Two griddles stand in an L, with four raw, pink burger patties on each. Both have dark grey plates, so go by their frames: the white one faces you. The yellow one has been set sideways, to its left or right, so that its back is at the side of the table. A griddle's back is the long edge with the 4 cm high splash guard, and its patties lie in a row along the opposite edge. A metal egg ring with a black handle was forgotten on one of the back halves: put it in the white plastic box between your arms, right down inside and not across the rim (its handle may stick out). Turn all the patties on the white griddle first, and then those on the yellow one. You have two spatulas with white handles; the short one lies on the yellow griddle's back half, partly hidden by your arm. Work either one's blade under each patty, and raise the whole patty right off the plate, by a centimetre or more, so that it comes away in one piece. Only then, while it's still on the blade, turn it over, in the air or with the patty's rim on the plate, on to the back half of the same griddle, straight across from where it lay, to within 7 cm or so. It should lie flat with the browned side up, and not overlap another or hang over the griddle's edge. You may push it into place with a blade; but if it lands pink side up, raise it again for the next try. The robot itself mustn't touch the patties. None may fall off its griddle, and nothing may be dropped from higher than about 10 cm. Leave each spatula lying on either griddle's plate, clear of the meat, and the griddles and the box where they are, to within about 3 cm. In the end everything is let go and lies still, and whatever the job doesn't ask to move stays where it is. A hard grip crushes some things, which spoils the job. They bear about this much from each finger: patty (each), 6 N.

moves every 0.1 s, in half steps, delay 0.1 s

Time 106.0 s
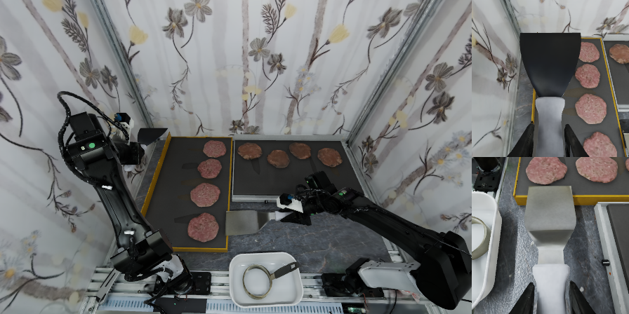C549 R540682335427569503503499600034 L417625366502571570600499497030

R488530505
R486530505502504500490
R484524507502506496490
R480518509502506494490
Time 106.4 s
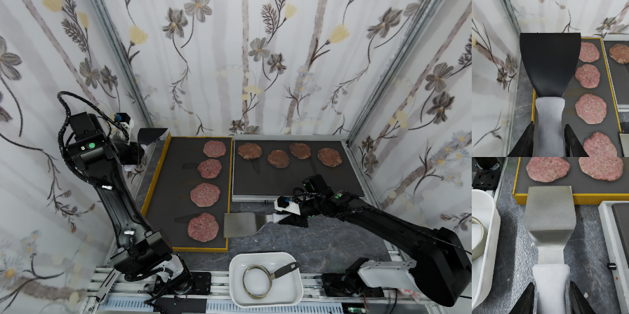C549 R538686334427568502503500600034 L417625366502571570600499497030

R479516511504508492490
R477512515505508490490
R473508517505510490490
R473510519505510488490
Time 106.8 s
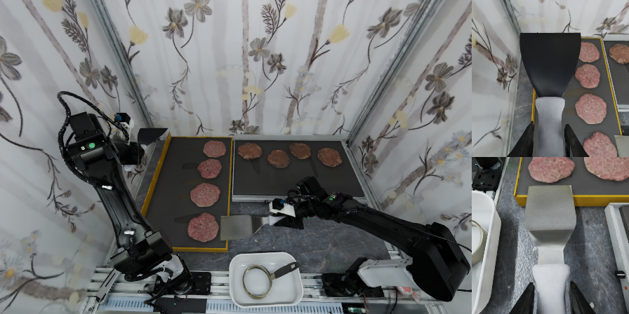C549 R534688333428570501502500600034 L417625366502571570600499497030

R469512520505510488490
R469514522505510488490
R463512522503512490490
R459510520504512492490
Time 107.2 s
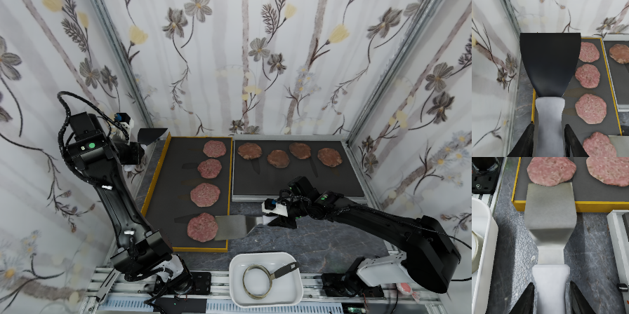C549 R528688334430571501501500600034 L417625366502571570600499497030

R443506521504514492490
R431500522504514494490
R411498523504514496490
R399498521506514496490
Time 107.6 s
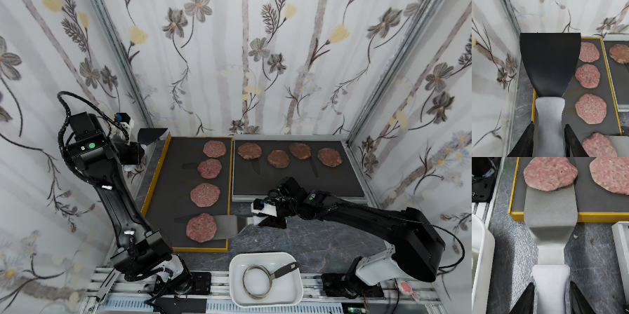C549 R517689334432573500501502600034 L417625366502571570600499497030

R391498524506512498490
R389496524506512498490
R391496524506512498490
R389494524508512498490
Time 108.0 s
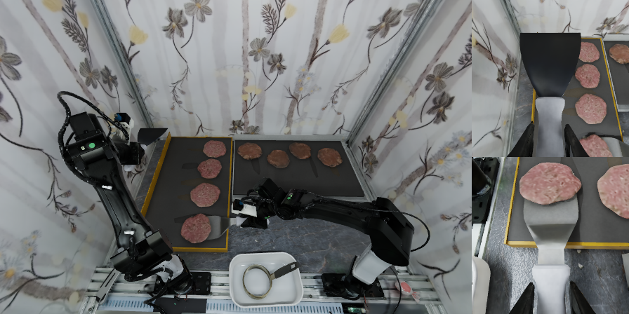C549 R499690334433575498501503600034 L417625366502571570600499497030

R391494520508512498490
R393494520506512498490
R395494520506512498490
R393494520506512498490
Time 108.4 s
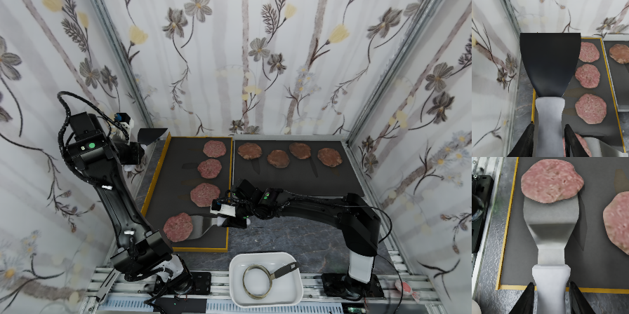C549 R481691334434575498500503600034 L417625366502571570600499497030

R399494519506512498490
R405494519506510500490
R421492518506510500490
R431492520508510502490
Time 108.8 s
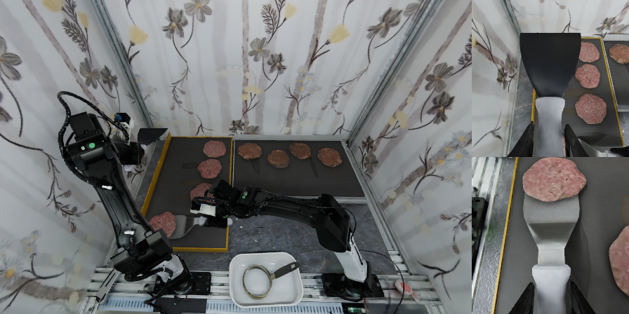C549 R465691334435576498500503600034 L417625366502571570600499497030

R443486521510508505490
R447482523511508509490
R465476522513508517490
R479472523513508525490
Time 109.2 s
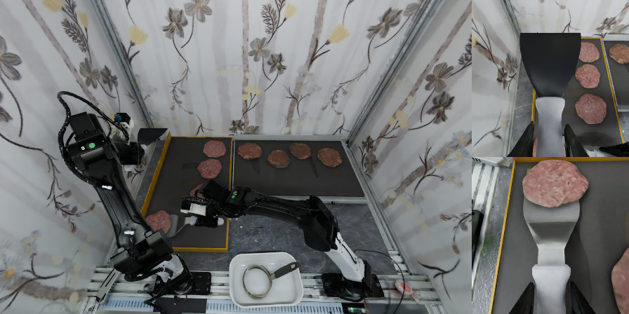C549 R459692335434575498501503600034 L417625366502571570600499497030

R491466521514508533490
R501452520512506537490
R507446516510506538490
R511440513508506536490
